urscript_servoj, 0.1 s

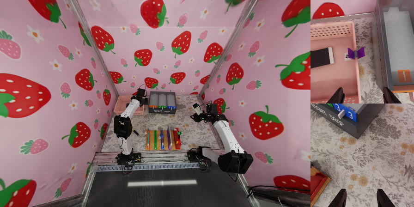R joints -5 66 60 -51 -22 -30, 290 -275 204, 56 32 -76, 50 -87 0, 45. L joints -15 110 100 -42 -4 -5, 492 192 186, 60 -7 -79, -13 -99 -1, 56. Camera -119 87 893, 63 -2 -77, -3 -100 0
servoj([-0.0930, 1.1442, 1.0495, -0.8915, -0.3813, -0.5247]) # right
rq_move(132) # right
servoj([-0.2573, 1.9183, 1.7367, -0.7315, -0.0769, -0.0935]) # left
rq_move(103) # left

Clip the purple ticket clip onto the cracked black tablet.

rq_move(130) # right
servoj([-0.2394, 1.9838, 1.7538, -0.6394, -0.0880, -0.0475]) # left
